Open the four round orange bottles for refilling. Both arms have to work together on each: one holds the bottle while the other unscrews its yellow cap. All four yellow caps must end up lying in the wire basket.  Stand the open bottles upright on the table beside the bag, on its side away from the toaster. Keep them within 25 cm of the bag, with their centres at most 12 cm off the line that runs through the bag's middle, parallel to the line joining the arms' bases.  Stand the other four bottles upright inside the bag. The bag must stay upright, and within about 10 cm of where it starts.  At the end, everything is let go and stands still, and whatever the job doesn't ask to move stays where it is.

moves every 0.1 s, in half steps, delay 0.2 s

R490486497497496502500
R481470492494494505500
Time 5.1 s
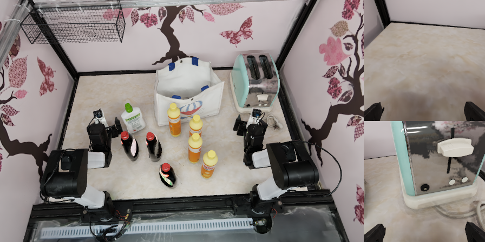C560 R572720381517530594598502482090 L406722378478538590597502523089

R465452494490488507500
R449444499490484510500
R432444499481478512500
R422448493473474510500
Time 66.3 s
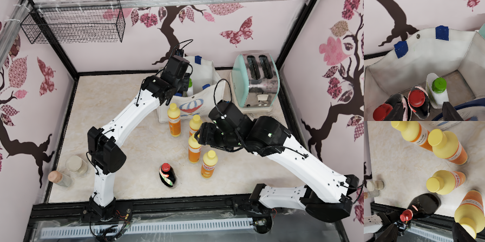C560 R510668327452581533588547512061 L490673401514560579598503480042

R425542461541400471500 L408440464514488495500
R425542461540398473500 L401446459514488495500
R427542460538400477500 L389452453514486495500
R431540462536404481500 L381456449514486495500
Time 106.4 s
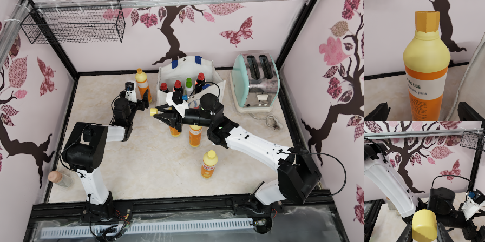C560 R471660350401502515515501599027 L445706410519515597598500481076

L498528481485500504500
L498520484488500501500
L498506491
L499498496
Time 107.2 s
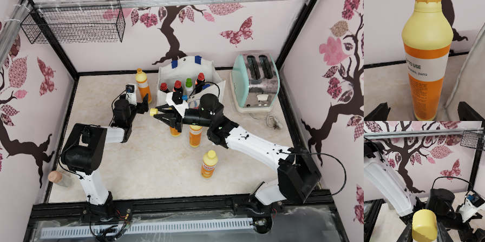C560 R471660350401502515515501599027 L444710408518522596598500481076

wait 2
L504464479503504490500
L507430457504508482500
L516402425500516457500
L529394408497526437500
L535416391484534422500
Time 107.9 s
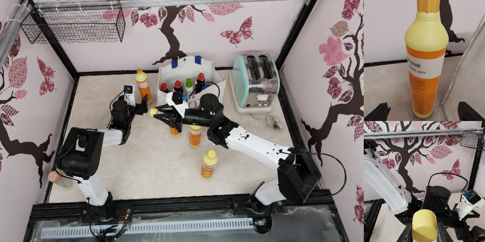C560 R471660350401502515515501599027 L444701402522519596598493479076

L542440383471540414500
L546448375457546410474
L548446368449550406474
L549444365440552407486
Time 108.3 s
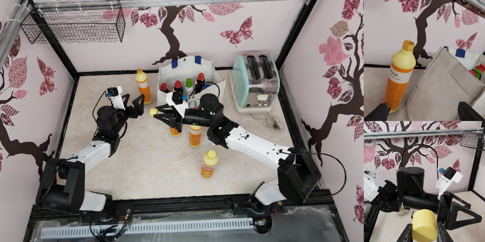C560 R471660350401502515515501599027 L448684384542509590583455466064

L549446365433556411500
L549452373425556417500
L547458377418556421500
L542460393421552432500
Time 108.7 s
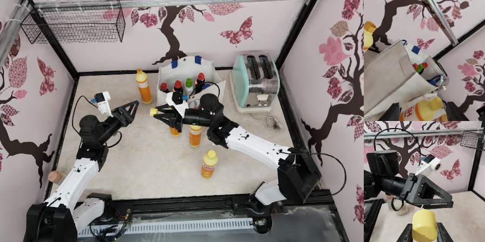C560 R471660350401502515515501599027 L452669363565502576545418464050

L536452408428546441500
L531456439445536457500
L529464458456528468500
L532476483469520478500
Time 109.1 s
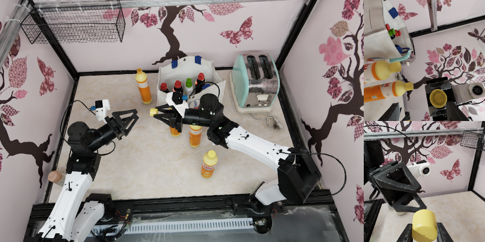C560 R471660350401502515515501599027 L457662348580501560510401487050

L538480497479516486500
L531484502488510491500
L516482505495504496500
L505482506
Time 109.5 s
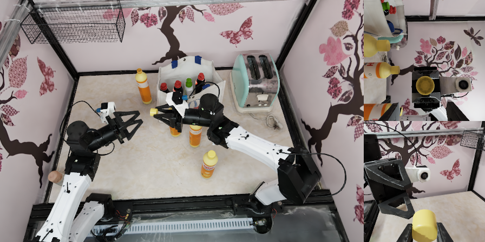C560 R471660350401502515515501599027 L462661345585501552501400502050

L504480505
L504482505
L504482505
L504486505
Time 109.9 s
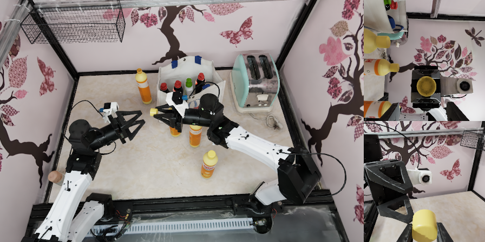C560 R471660350401502515515501599027 L462660345585501552500400503050

L502494506
L501502504
hold
hold
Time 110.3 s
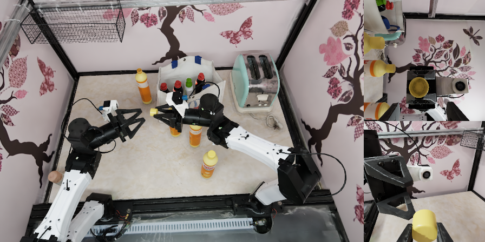C560 R471660350401502515515501599027 L463658346585501552500400502050

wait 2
L515504506
L531508514
L538508521
L535500526506498501500
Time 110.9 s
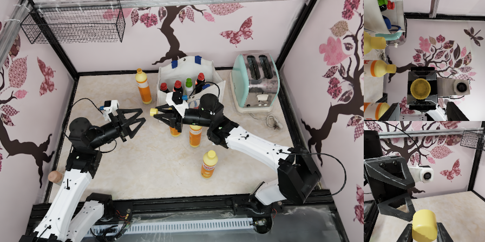C560 R471660350401502515515501599027 L465660346586502551500400504050

L526488525509496498500
L522482523512496499500
L512482516512496499492
L504482509510496497492
